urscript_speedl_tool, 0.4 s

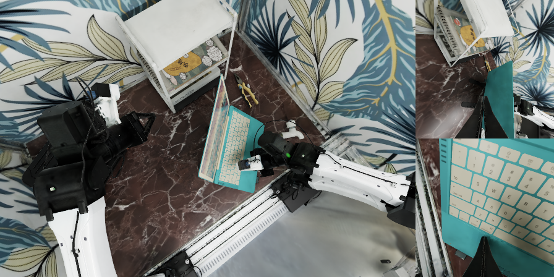R 167 747 81, -56 82 -14, -21 2 98, 0. L -135 458 174, 48 56 68, 75 -67 2, 0. Camera 814, 2 97 25, 100 -2 0

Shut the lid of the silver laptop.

speedl(in_tool([0.003, -0.034, -0.019, 0.18, 0.00, -0.07]), a=5) # right
rq_move(255) # right
speedl(in_tool([0.002, 0.007, -0.003, 0.00, 0.03, 0.06]), a=5) # left
rq_move(255) # left
